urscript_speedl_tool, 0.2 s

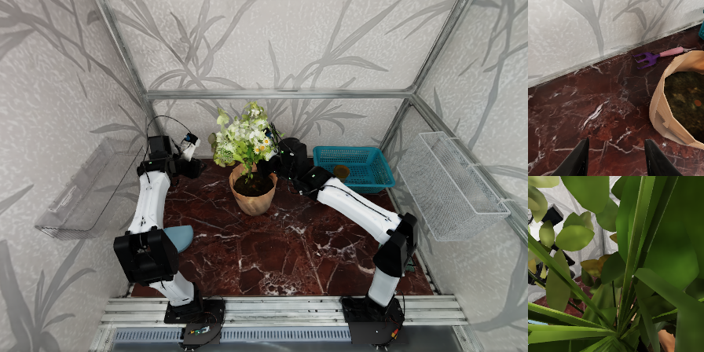R -37 516 529, -70 25 67, 70 0 72, 16. L -255 607 573, 35 62 70, 90 -1 -44, 46. Camera 882, -1 76 64, 100 1 0

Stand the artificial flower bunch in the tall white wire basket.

speedl(in_tool([-0.108, 0.007, 0.055, -0.03, -0.29, 0.01]), a=5) # right
rq_move(255) # right
speedl(in_tool([0.000, 0.000, 0.000, 0.00, 0.00, 0.00]), a=5) # left
rq_move(128) # left
